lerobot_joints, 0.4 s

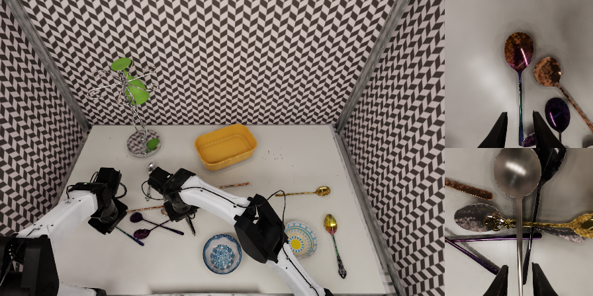R joints 55 135 119 -66 5 26, 296 90 49, 14 6 -99, 47 -88 1, 27. L joints -4 85 52 -52 -9 -62, 258 317 56, 9 15 -98, 86 -51 0, 29. Camera -88 -41 889, 62 0 -78, 0 -100 0
{"right_j1.pos": 54.7, "right_j2.pos": 135.0, "right_j3.pos": 119.4, "right_j4.pos": -66.3, "right_j5.pos": 4.9, "right_j6.pos": 26.1, "right_grip.pos": 29, "left_j1.pos": -3.5, "left_j2.pos": 84.9, "left_j3.pos": 52.1, "left_j4.pos": -51.9, "left_j5.pos": -9.1, "left_j6.pos": -61.9, "left_grip.pos": 31}

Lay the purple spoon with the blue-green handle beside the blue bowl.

{"right_j1.pos": 54.7, "right_j2.pos": 135.0, "right_j3.pos": 119.3, "right_j4.pos": -66.3, "right_j5.pos": 4.9, "right_j6.pos": 26.1, "right_grip.pos": 30, "left_j1.pos": -3.3, "left_j2.pos": 85.8, "left_j3.pos": 51.4, "left_j4.pos": -51.2, "left_j5.pos": -8.7, "left_j6.pos": -62.9, "left_grip.pos": 30}
